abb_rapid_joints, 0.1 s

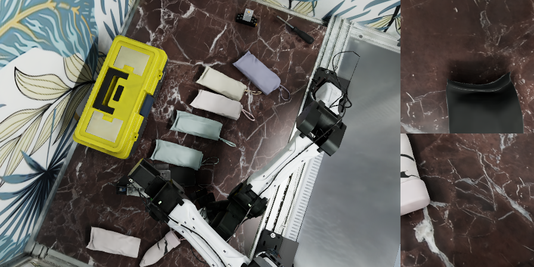R joints 68 134 106 -18 23 20, 283 235 79, 59 45 -67, 62 -78 2, 93. L joints -20 113 90 -50 -13 -39, 426 191 87, 32 12 -94, 36 -93 0, 93. Camera 312 72 909, 4 -11 -99, -94 -35 0
T_ROB_R: MoveAbsJ [68.4,134.1,105.7,-18.2,22.9,19.7], vmax, fine, tool0;
T_ROB_R: g_MoveTo 93.3;
T_ROB_L: MoveAbsJ [-19.9,113.0,89.7,-50.2,-13.1,-39.5], vmax, fine, tool0;
T_ROB_L: g_MoveTo 93.4;

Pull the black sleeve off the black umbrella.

T_ROB_R: MoveAbsJ [69.1,131.4,103.2,-17.0,25.8,22.1], vmax, fine, tool0;
T_ROB_R: g_MoveTo 94.0;
T_ROB_L: MoveAbsJ [-22.1,113.3,89.4,-50.3,-16.3,-44.1], vmax, fine, tool0;
T_ROB_L: g_MoveTo 94.2;
